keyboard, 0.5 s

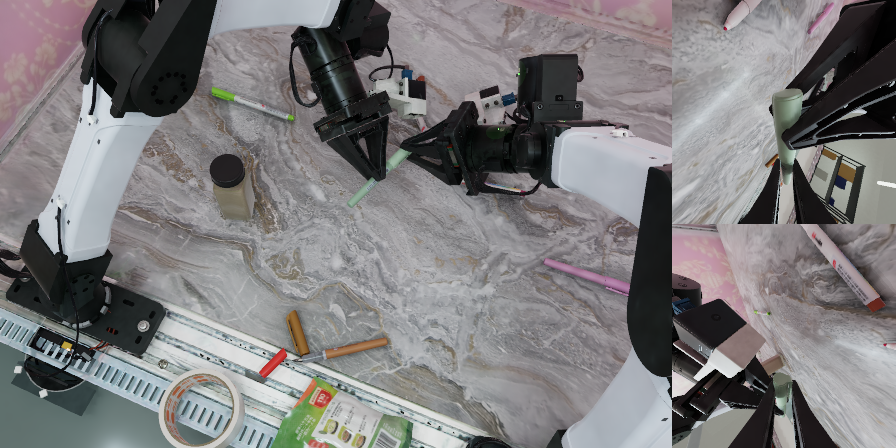R 102 614 406, -77 54 35, 41 83 -37, 16. L 50 612 371, 40 53 -75, 41 -83 -37, 10. Camera 703, 0 90 44, 100 0 0

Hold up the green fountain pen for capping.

R> d16 r2 w20 i3 e3 l2 x16 L> a11 f3 s14 k2 e1 j4 x10
